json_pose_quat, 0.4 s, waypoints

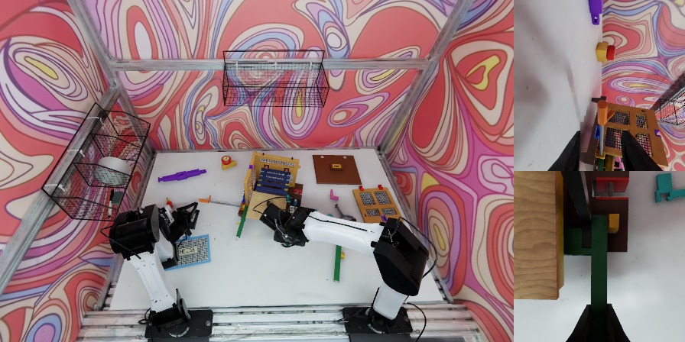R 259 -53 78, 38 -8 -92, -23 -97 -1, 14. L 381 300 64, 87 -46 -19, 20 -1 98, 35. Camera -119 63 905, 63 -1 -77, -2 -100 -1
{"right": {"position": [0.259, -0.053, 0.078], "rotation": [0.017, 0.974, -0.113, 0.197], "gripper": 0.014}, "left": {"position": [0.381, 0.300, 0.064], "rotation": [0.560, 0.642, 0.426, 0.306], "gripper": 0.035}}

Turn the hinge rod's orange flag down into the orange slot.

{"right": {"rotation": [0.016, 0.974, -0.113, 0.196], "gripper": 0.000}, "left": {"position": [0.416, 0.282, 0.059], "rotation": [0.565, 0.641, 0.419, 0.308], "gripper": 0.036}}
